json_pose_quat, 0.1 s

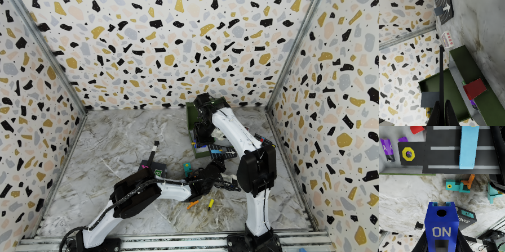R 365 -105 186, 5 26 -96, -98 -18 -10, 28. L 331 -213 106, 82 -52 -22, -2 37 -93, 5. Camera -119 -55 884, 64 -2 -77, -3 -100 0
{"right": {"position": [0.365, -0.105, 0.186], "rotation": [0.116, -0.764, 0.631, 0.064], "gripper": 0.028}, "left": {"position": [0.331, -0.213, 0.106], "rotation": [0.382, -0.266, 0.736, -0.492], "gripper": 0.005}}

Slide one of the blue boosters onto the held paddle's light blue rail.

{"right": {"position": [0.344, -0.097, 0.180], "rotation": [0.140, -0.760, 0.627, 0.096], "gripper": 0.017}, "left": {"position": [0.330, -0.213, 0.102], "rotation": [0.381, -0.265, 0.739, -0.489], "gripper": 0.000}}
